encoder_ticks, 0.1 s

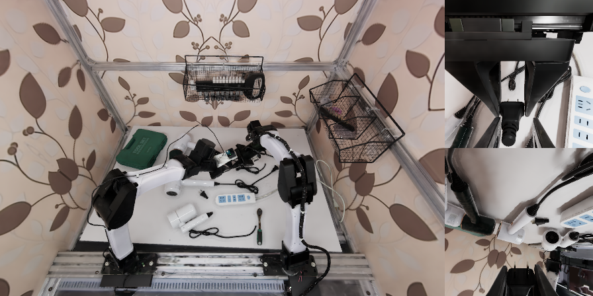R joints 14 119 101 -66 -44 81, 381 -90 144, -10 69 -71, -91 -35 -21, 27. L joints -42 108 78 -12 14 27, 365 -66 151, 38 -65 -65, -92 -34 -20, 33. Camera -121 -58 878, 63 1 -78, 1 -100 -1
2212,3406,3199,1300,1549,2969,27,1569,3278,2933,1911,2203,2361,33

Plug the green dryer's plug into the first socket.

2212,3408,3198,1302,1551,2969,16,1566,3277,2937,1928,2200,2351,32
